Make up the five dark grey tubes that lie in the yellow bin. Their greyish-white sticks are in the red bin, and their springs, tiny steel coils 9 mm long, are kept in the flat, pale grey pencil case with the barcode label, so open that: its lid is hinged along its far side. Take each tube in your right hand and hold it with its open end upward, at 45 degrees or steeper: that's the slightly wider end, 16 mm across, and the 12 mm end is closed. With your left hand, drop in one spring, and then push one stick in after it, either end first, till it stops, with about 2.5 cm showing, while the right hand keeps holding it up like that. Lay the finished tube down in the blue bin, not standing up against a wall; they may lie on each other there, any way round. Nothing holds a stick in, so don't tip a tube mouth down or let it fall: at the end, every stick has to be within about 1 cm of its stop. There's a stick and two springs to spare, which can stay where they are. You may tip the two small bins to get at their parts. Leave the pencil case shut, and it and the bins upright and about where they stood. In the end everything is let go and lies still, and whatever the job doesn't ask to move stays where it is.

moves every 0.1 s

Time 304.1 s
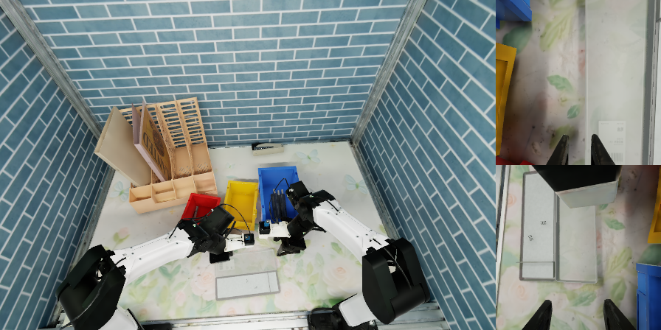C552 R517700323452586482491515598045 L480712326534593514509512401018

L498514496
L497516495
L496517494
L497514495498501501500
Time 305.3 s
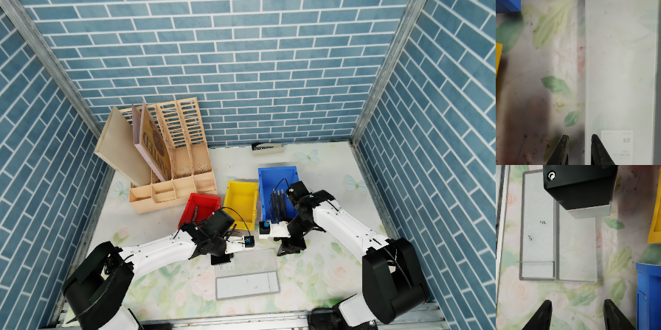C552 R518700323452586482491515598045 L480717325534593514509512401018

L496506494
L498503496
L500501498
hold
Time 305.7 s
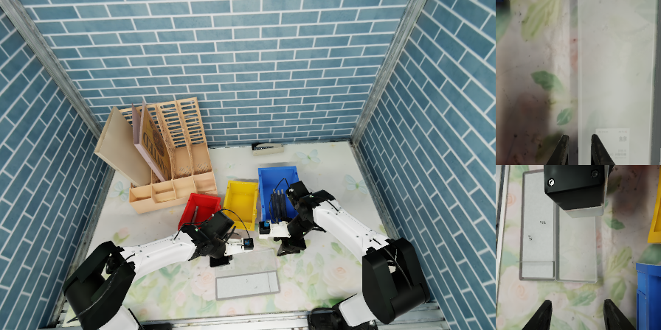C552 R518700323452586482491515598045 L479719324533593513509510401018

hold
hold
hold
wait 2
L500498501501499501481
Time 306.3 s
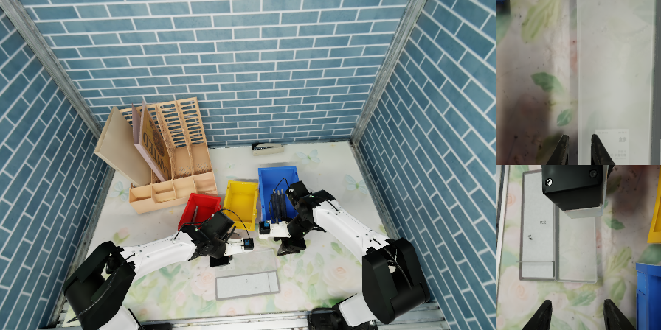C552 R518700323452586482491515598045 L479719324534593513509510401012

L500497502501499501481
L501490505509498500494
L501483507516497500500
L500478507524496500500
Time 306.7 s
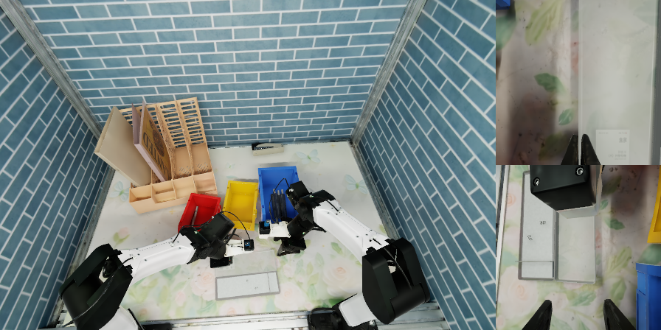C552 R518700323452586482491515598045 L479717324533592519508517402001

L500474507529495500500
L500473507530494499499
L500472509531494499499
L500472510531493498499
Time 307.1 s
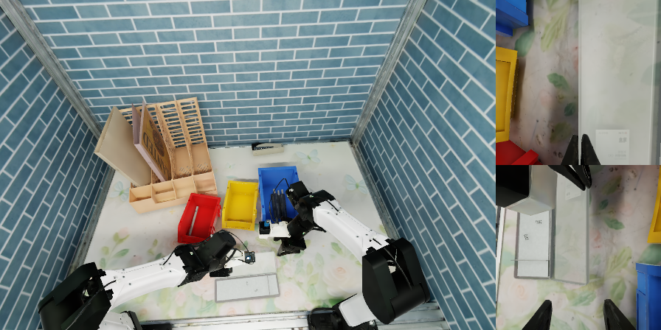C552 R518700323452586482491515598045 L479714322531587539507539408001

L500471509531493498499
L500471507532493498499
L500470506532494498499
R496505500499501500500 L500472504531494497499
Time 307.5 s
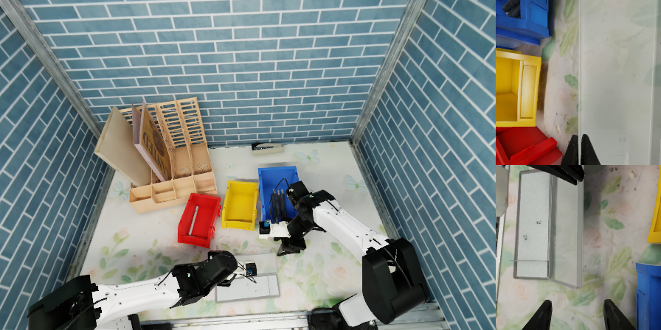C552 R518700323452586482491515598045 L480709319530572563505564424001

R492509501499502500500 L500473502530494497499
R486515499 L499482500526495499499
R482520496 L497491498522496501499
R483524491 L497493501515496501499
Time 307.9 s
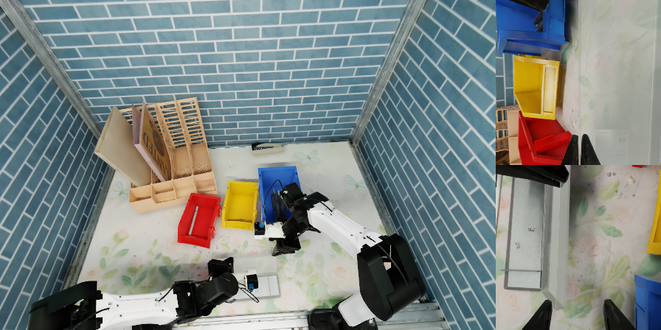C552 R513703323451586483491514599045 L481706317529556577504580440001

R486526488498502498500 L497495504510496500499
R491518489499502498493 L496497505505496500499
R495511491500502499493 L495498504504496500499
R498506492500502499493 L495498504503496500499
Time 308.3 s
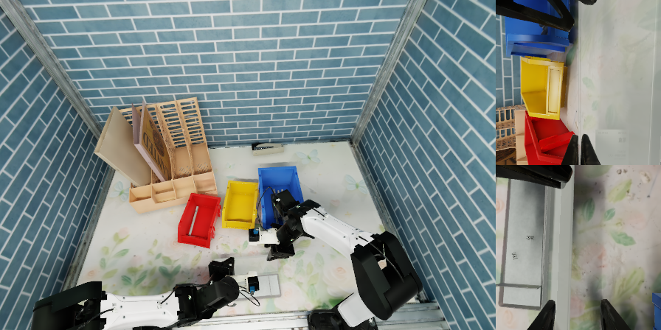C552 R510708321452586483491515599038 L481706316529553579504582443001

R501505492 L494498504503496500499
R500503491499500500500 L495498504503496500514
R500501492499500501500 L496498503502497500513
R500501492 L496492499501497498510
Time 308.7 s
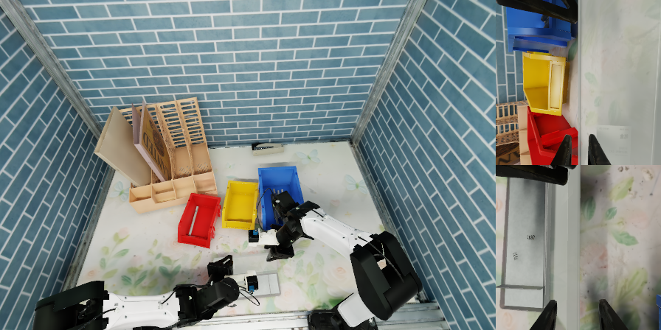C552 R510709320452586483491515599036 L479706317526552582504584445013

R500501492 L498484495500497496500
R501500493502501501500 L489481486499499499500
R501499494504502500500 L481480480499500502500
R501497493508502500493 L473475481499500503513
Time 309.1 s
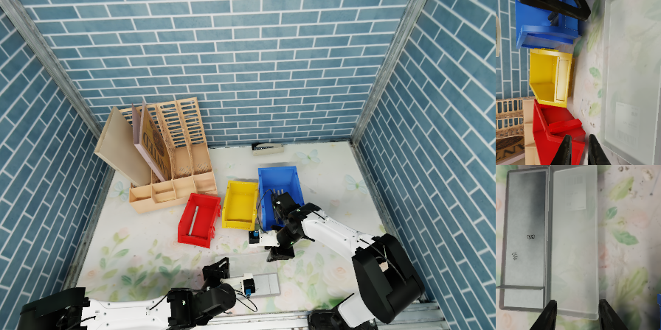C552 R510709320452586485492512599035 L477701313526551582506584446016

R501496493511502500493 L465475485498500504513
R502497493511502500500 L465480489498499505507
R502496491513503500495 L466478490498500504510
R502496490515504500495 L468477490499501503510
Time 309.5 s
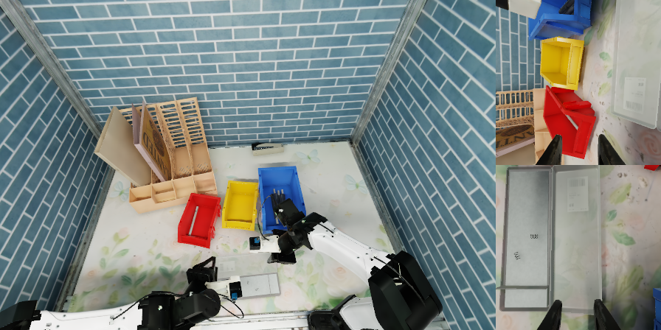C552 R510707318452587494492502600028 L469693310526550582507584446030

R502496490515504500500 L472476492499501501505
R503495488518504500500 L479479494
R503496485521505500500 L485485495
R503498480524505501500 L493489496
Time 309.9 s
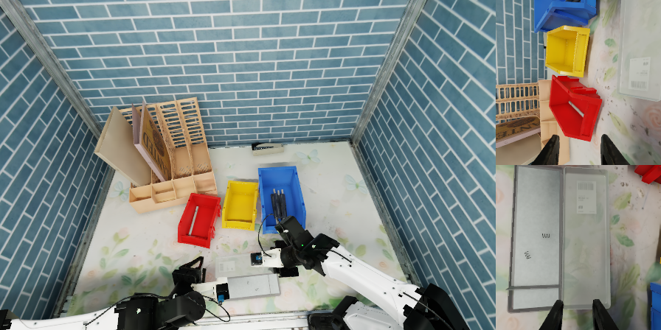C552 R511705310451586511491482598025 L460687308525551582505584446035

R503499481526506502500 L498490497
R502502489526508503500 L501490498
R501504495526509504500 L502489498
R499506499524510504500 L503489499499501497500
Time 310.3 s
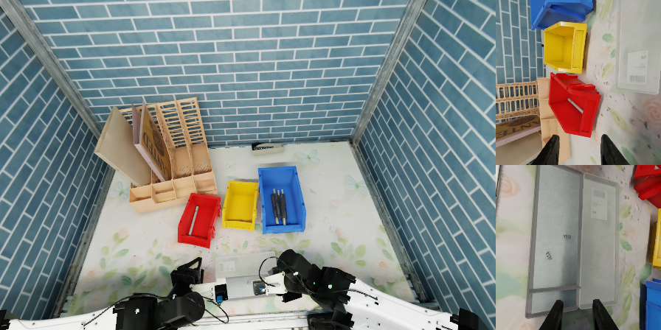C552 R511707301448580531488458590025 L459688308524552582503584446035

R498506500522509505500 L504488499499501497500
R497505501518509505500 L504490499500501497500
R498504502515510506500 L502495499
R500504498510509504500
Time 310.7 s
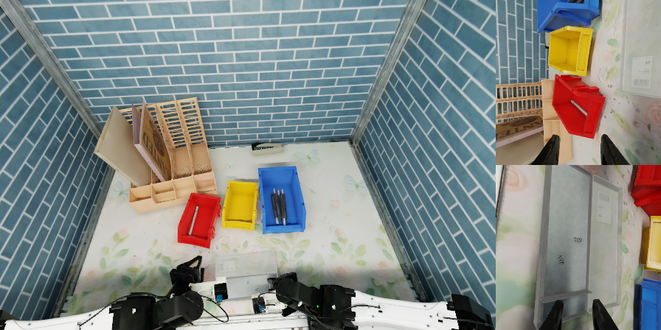C552 R511710297447573543488444582025 L460684308526551582506584446035

R502505493506508503500
R504498489503506503500 L501502499
R506493487501505502500 L501502499
R513484492497504501500 L501501499
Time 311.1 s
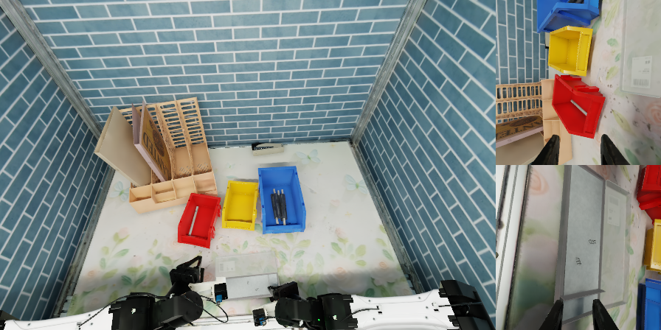C552 R511711291448574544486442581025 L460685308526551582506584446035

R514476498494503502500
R514473501493503503500
R514481499493501501500
R512492496494498498500
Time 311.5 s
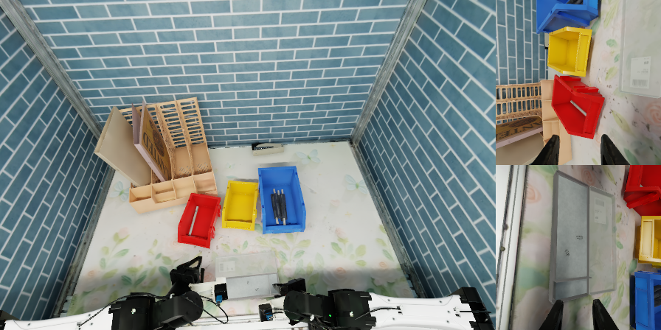C552 R515702292447574541491447584025 L460685307526551582505584446035

R509495498495498499500
R506492501497500501500
R503489502498500503500
R501487503499500504500
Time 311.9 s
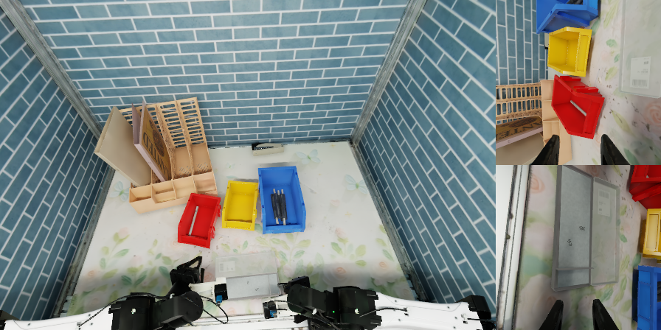C552 R518702292449577538489450586025 L460685307526551582505584446035

R501487503499501504500
R500487504499501504500
R499488503499501504500
R498490502500500504500
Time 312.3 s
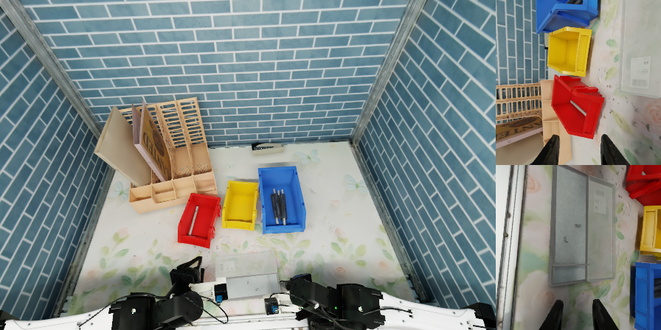C552 R519699293449578537491452587025 L460685307526551582505584446035

R497493501500500504500
R497493501501500504500
R497493502501500504500
R497493502501501504500
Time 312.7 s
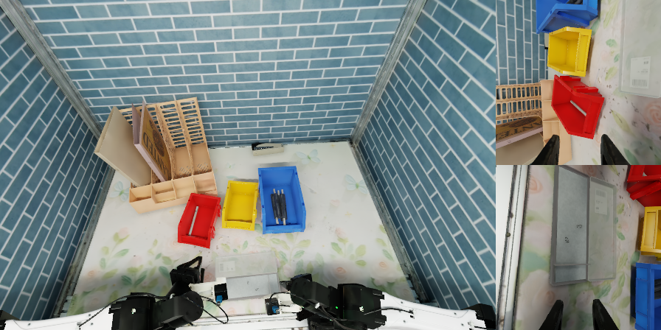C552 R519699293449577537490452587025 L460685307526551582505584446035

R496494502501501504500
R497495501501500503500
R497496501
R497496501
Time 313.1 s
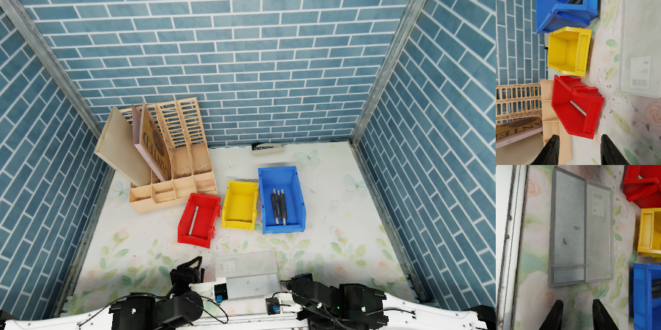C552 R519698293447576537491452587025 L460685307526551582505584446035

R497498501
R498498501
hold
hold
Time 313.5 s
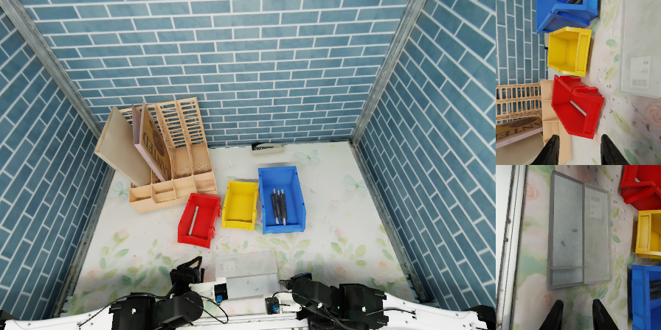C552 R518697293446575538492451587025 L460685307526551582505584446035

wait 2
R497501501497498500500 L504506501495501500500
R494501501493495500500 L508511501491502500500
R493501509488495499500 L514518503484503499500
R492501513484493499500 L519520505480504497500
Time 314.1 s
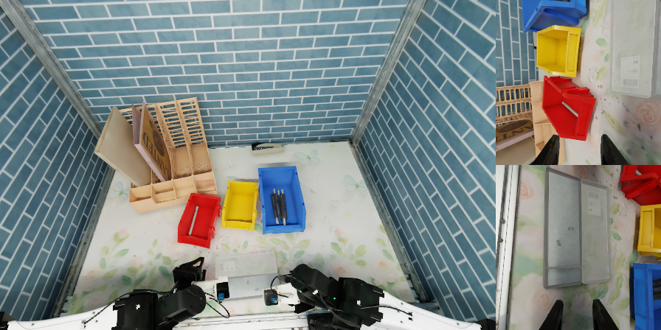C552 R518697297449579533494458590025 L461689308525560576503578438035

R494502517480493500500 L523521507476504495500
R495502517478492501500 L526522507475504494500
R497503516477491501520 L529519508474504492492
R498503514476491502520 L530518507474505492492
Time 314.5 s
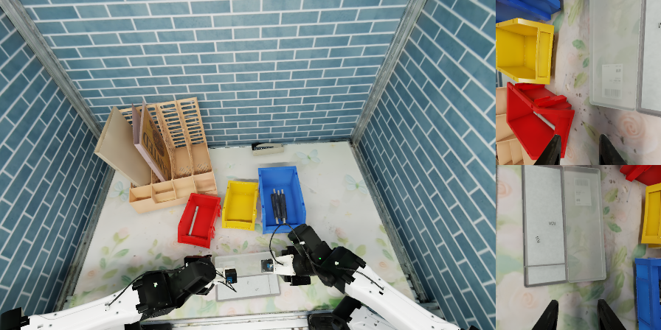C552 R518698307452585520497475597034 L465697312524575562504562422032

R500505512475491502511 L529517507473504492487
R503506511474492502500 L528516507473504493491
R503504510475493502500 L526515507474504493495
R503503506477495502500 L523514505475503495500
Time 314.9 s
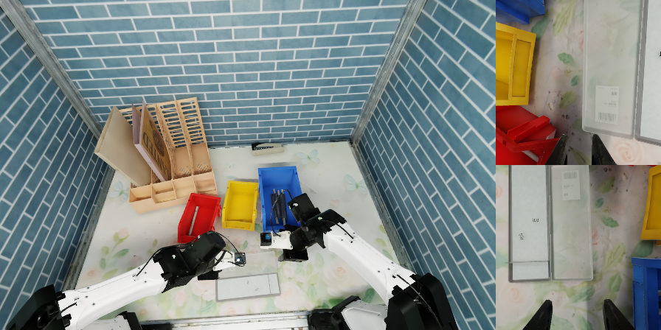C552 R518699321453588499495499600045 L472704318528588539508538408020

R503503498481495502500 L517511500479503496500
R502502490485496502500 L515509499482503497500
R502502486487497502500 L512508498485502497500
R501501486488497501500 L510507500487502498500
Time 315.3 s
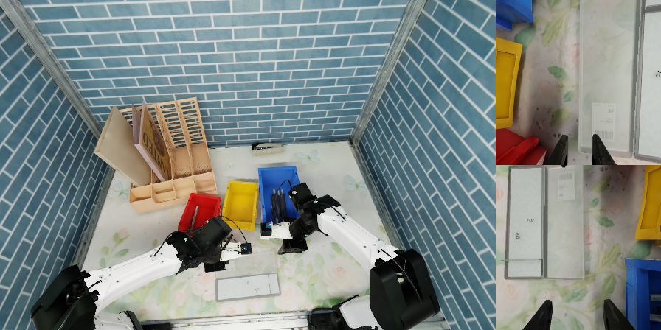C552 R519699324452587491493506600045 L477707320531592524508523403020

R501502487489498501500 L508507500489501498500
R501502487490498501500 L507505500490501498500
R501502485490499501500 L504504499492501499500
R501502484490499500500 L504503500493501499500
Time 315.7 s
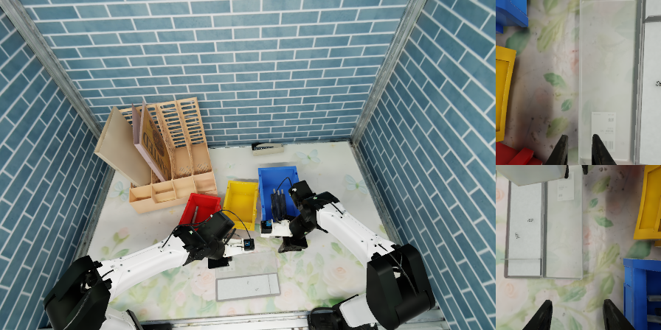C552 R519699325452587489492508599045 L480708322533593518508516402020

R501502484491499500500 L504503501494501500500
R501502483491499500500 L504503503494500500500
R501503483491499500500 L502503502495500500500
R501503485492499500500 L500502500496500500500
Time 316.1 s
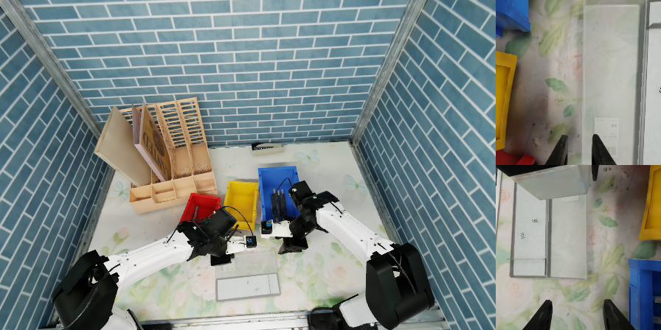C552 R519699324452586486492511599045 L481709323533593516509514401020

R501502489494500500500 L499502498496500500500
R500501493496500500500 L499502498496501500500
R500501495 L499502498497501500500
R500502497 L499502498497500500500
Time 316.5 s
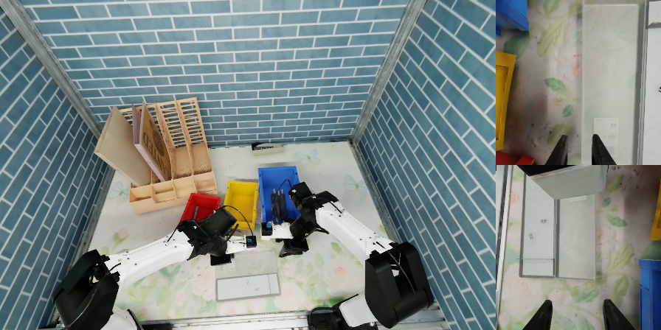C552 R519699322452586482491515598045 L481709323533593515508513401020

R500502499 L499501498
R500502499
hold
hold
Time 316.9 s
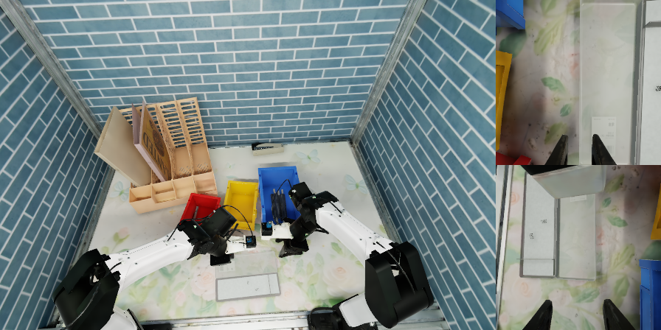C552 R519699321452586482491515598045 L481709322533594513508511401020

hold
hold
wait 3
L499507502
L499513503501501499500
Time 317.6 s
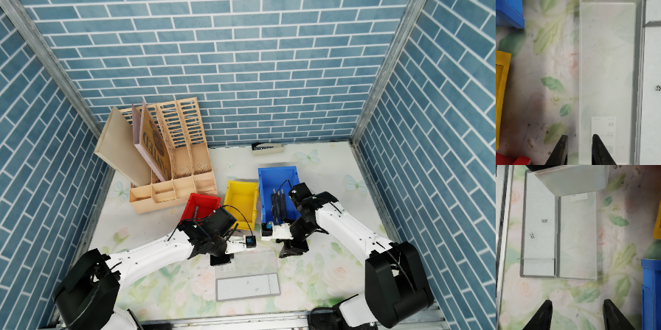C552 R519700321452586482491516598045 L481709322533594513508510401020

L499517504
L498515502
L498514499
L498513498
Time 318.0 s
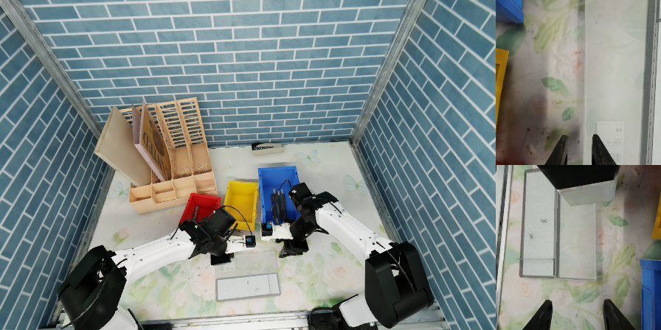C552 R519700321452586482491515598045 L481713324533593513509511401020

L498514498
L497516497
L497514498
L497512497499500500500
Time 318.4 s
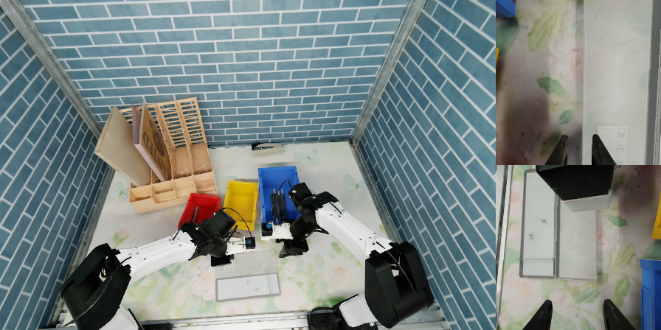C552 R519700321452586482491516598045 L480715324533593513508511401020

L497511498
L497510497
L496509496
L496507496
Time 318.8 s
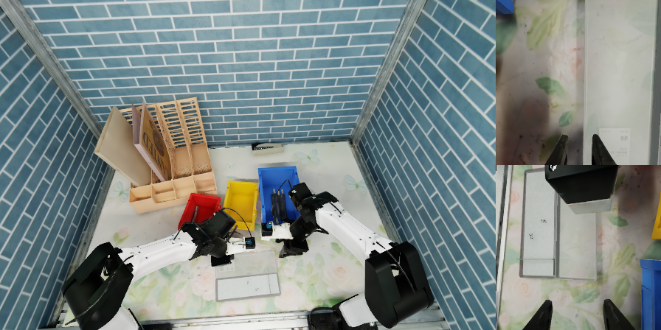C552 R519700321452586482491516598045 L480717324534593513509511401020

L497507496
L497506496
L497506496
L497505497
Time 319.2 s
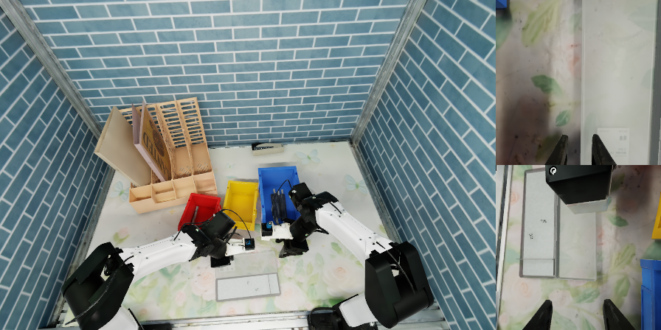C552 R519700321452586482491516598045 L480718323533593512509510401020

L499503499
hold
hold
hold
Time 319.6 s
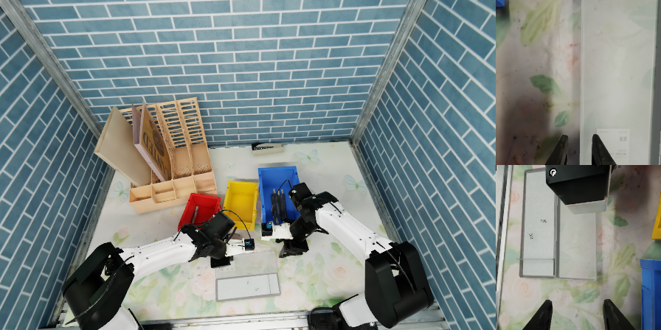C552 R519700321452586482491516598045 L480718323534593513509510401020

hold
hold
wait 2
L499499500501500501480
L500498501501500501480
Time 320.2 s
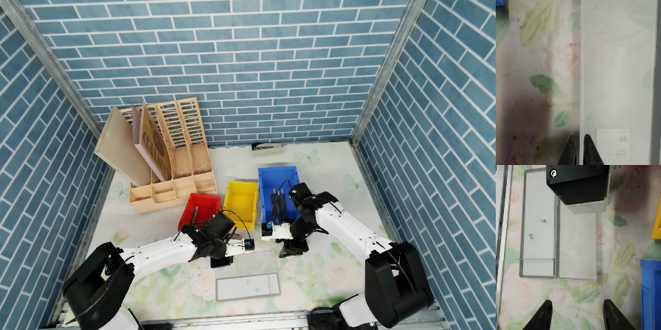C552 R519700321452586482491516598045 L480718323534593513508510401003

L500491503509499501494
L501484506518497500500
L500478506525496500500
L500475506529496500500
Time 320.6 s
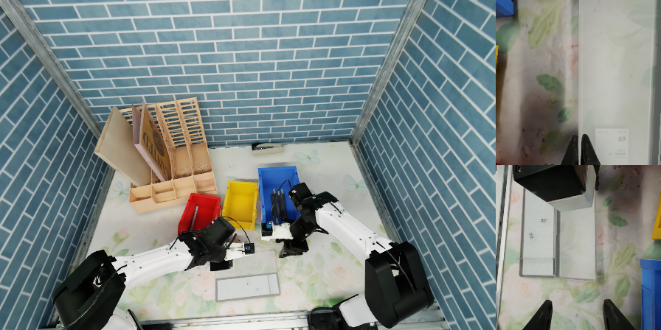C552 R519700321452586482491516598045 L480716323533591525508524403001

L500474507530495500499
L501472507531494500499
L500472506531494499499
L500471505531494499499
